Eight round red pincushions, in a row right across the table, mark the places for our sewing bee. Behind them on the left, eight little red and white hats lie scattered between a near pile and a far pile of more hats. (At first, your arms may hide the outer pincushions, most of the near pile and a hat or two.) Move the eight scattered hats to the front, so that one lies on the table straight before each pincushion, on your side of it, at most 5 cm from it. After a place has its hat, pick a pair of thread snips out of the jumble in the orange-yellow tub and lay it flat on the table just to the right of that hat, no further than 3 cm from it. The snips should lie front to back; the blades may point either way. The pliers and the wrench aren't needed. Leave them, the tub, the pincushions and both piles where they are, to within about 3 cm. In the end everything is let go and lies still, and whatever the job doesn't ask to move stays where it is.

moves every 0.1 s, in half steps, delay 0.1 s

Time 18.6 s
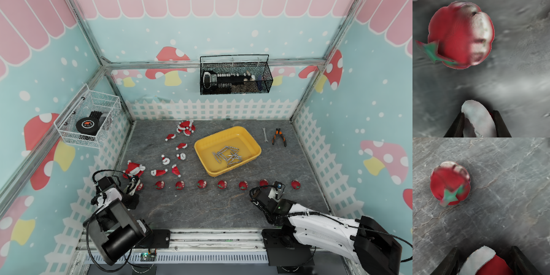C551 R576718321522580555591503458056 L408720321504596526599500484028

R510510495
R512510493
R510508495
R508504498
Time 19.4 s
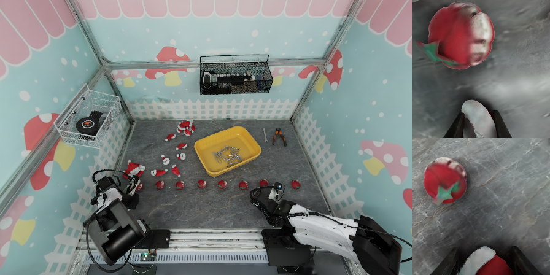C551 R577719320523580555591501459056 L408719321504596527599500484028

hold
hold
R503494510500504500500
R503490518500508500500
R499488520500508500500
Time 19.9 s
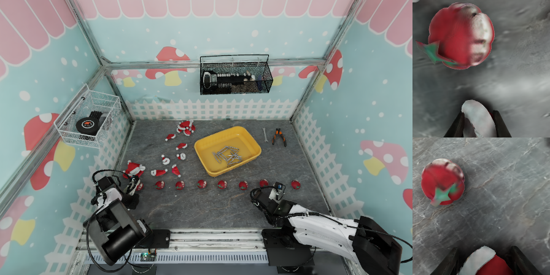C551 R579719321525580554590501457056 L408719321504596527599500484028

R491488525502506502500
R488488527502506504500
R488488531504506506500
R486492531504506506500
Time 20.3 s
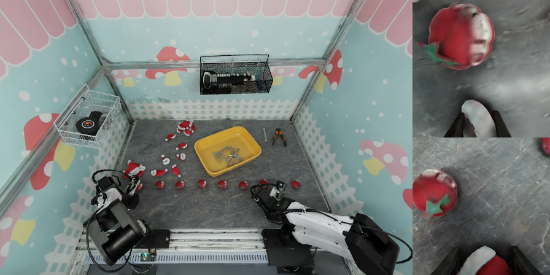C551 R580719322529580552588499453056 L408719321504596527599500484028

R484494531504504506500
R482494527504502506500
R483496523502502506500
R485500517500502506500
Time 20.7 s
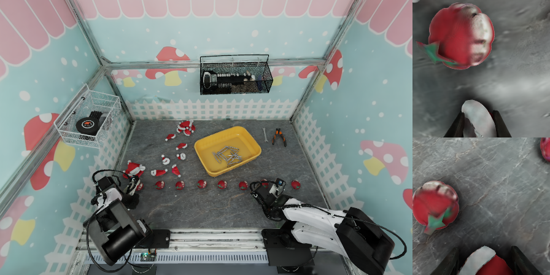C551 R580719326531579552587499450056 L408719321504596527599500484028

R487502511500500506500
R486502507498498506500
R486502505498498506500
R488502503496498506500
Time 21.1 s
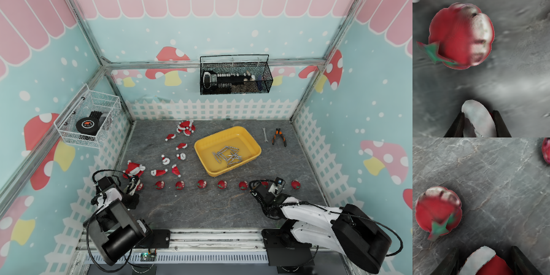C551 R580719327532579553586499449056 L408719321504596527599500484028

R488502503496498506500
R488502501496498506500
R488502501496498506500
R488502501496498506500
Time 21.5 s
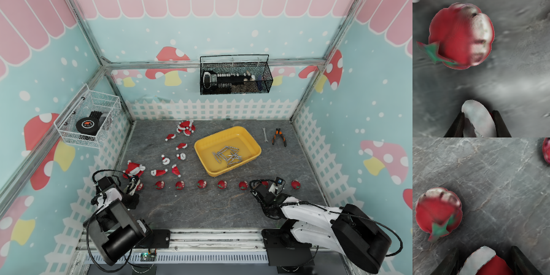C551 R580719327532579553586500449056 L408719321504596527599500484028

R490502501
R492502498
R496500498
hold
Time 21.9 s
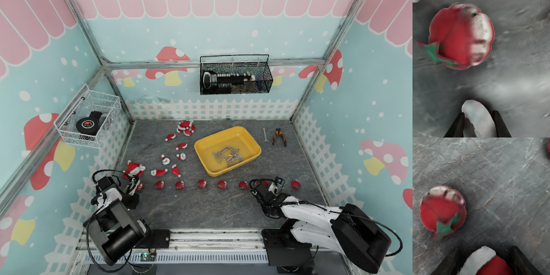C551 R579719327530580552586501449056 L408719321504596527599500484028

hold
hold
hold
R498498500500500500514 L500500498500498500514
R500498500502500500505 L500500498500498500505
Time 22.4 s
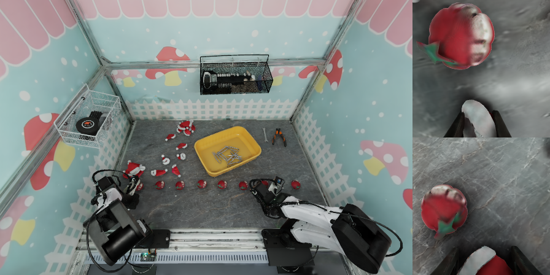C551 R578719327529580552586501450060 L408719321504596527599500484032

R502498500502502498508 L500500498500500500508
R506498500
R504498500502502498507 L500500498500500500511
R504496502 L500500498500500500508
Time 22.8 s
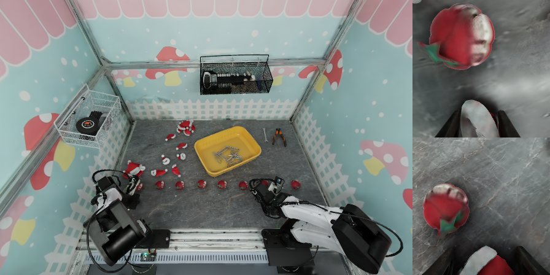C551 R578719327529581552587501450068 L408719321504596527599501484041

R504478502 L500482498500500500505
R504460502 L500464498
R482444503502496498500 L500438504
R462438504502492498500 L499418510504502500500
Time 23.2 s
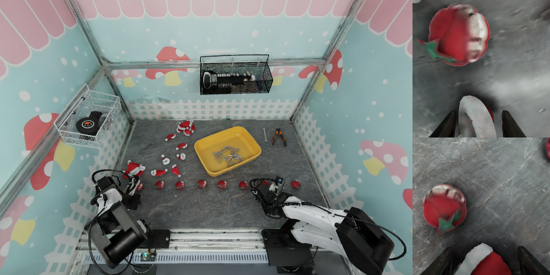C551 R578715327528581552587502450070 L409716321504596527599501484047

R444452497498488496500 L506418526506506498500
R440466494498488494500 L520426533506510494500
R436478494498488494500 L531446552505512490500
R432482498502490496500 L536458566505512490500
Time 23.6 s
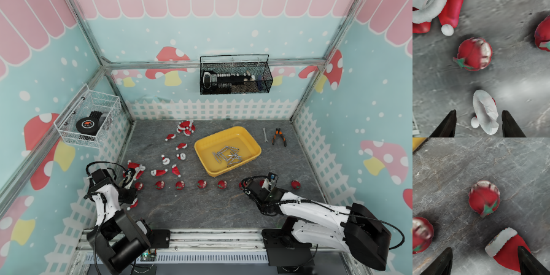C551 R565710326522582552592501460070 L409703326504595532598503479047

R428482504504490498500 L535474576507510488521
R424482507504488498500 L531482582509508489521
R422484509506486498495 L527488589513506491512
R422484507504484500495 L526490597518508493500
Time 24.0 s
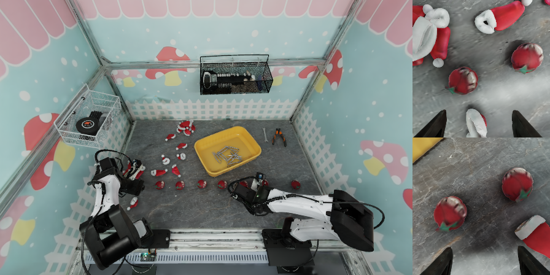C551 R552708326518583553595500469069 L415702336512594531596498472068

R420486507504484500500 L524490603520508493500
R418486507504482500500 L522490607522508495500
R414488507504480500500 L523490611522510495500
R412490507502478500500 L525488611522510495500
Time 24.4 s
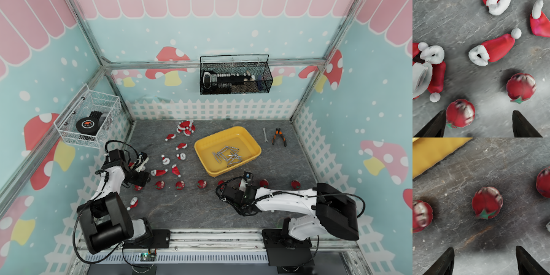C551 R541707326513583554597499477066 L419702347516592535594496467069

R410490509502478500500 L525488611524512493500
R409490512500476502500 L525488611524512493500
R407492514500474502500 L527490609524512493500
R407492516500472500500 L529490610524514493500
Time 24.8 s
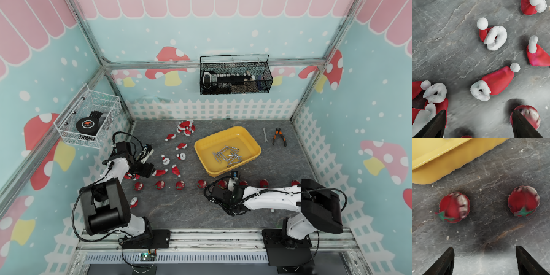C551 R526706327507583555599500489066 L423703362522589541591496460069

R405494520500470500500 L529490610524514493500
R405494522498470500500 L527492611524514493500
R407494528498470500500 L525492611522514493500
R406494530498468500500 L525494609522514493500
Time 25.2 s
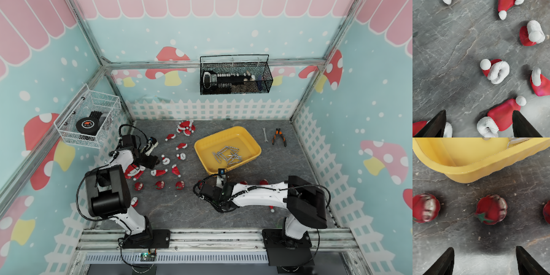C551 R513706330500584554600499501066 L427704376528585545588496453069

R410494535500468500500 L523494609522514493500
R410496537500468500500 L522496607522516493500
R415496545500470500500 L520498607522516493500
R413496549500472500500 L520500607522516493500
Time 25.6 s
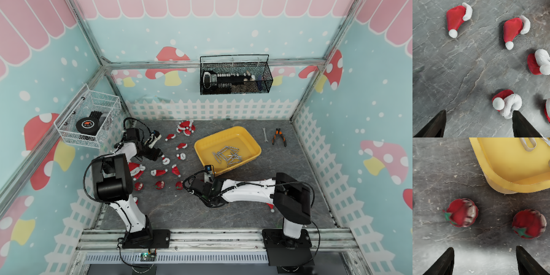C551 R499705334492585552599499515066 L429705390533580549586496448069

R415496551500472500500 L520500605520516493500
R415496551498470500500 L520500605520518495500
R417498549498470500500 L522496603518518495500
R419498549498472500500 L524496599518516495500
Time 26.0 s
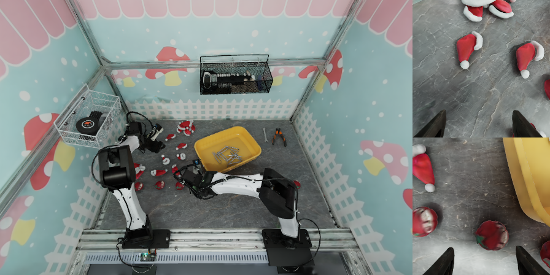C551 R486705342485585550596501527066 L430705405538576553582498443069

R421500547500472498500 L527496581514514495500
R423504545498472496500 L526500563510512495500
R427504545498474496500 L522504539506510496500
R432506542498476496500 L517506523504508498500
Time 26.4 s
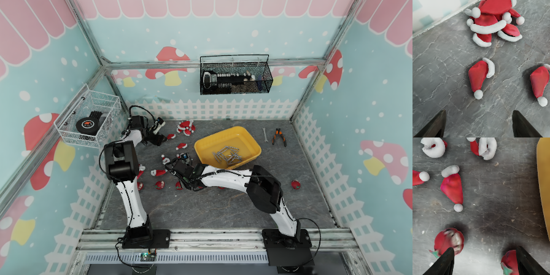C551 R475704348480585548593502536066 L432704415541572555580500440069

R454506531498480496500 L515508511502506498500
R464508526498482496500 L513508511502506498500
R469508522500484494500 L513508511502506498500
R466508526500488496500 L513508511502506498500
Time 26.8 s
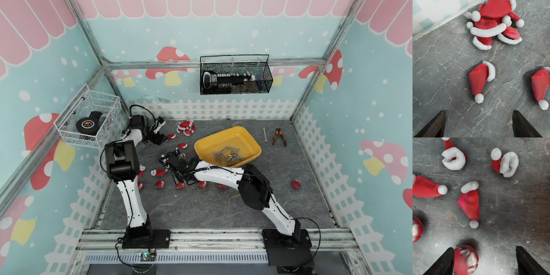C551 R466703353476586545589502545066 L432704416542572555579500439069

R469508524500490498500 L511506509
R479510519500490498500 L508504508
R485510517500492496500 L502498506
R483508517500492498500 L500498504
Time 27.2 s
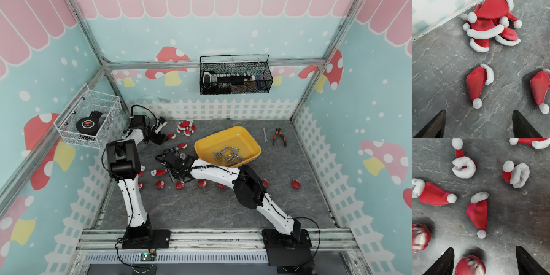C551 R462704355475586544588501548066 L434705417544572554578499438069

R481508519500494498500
R483510519500494498500
R485510519500494498500
R491512515
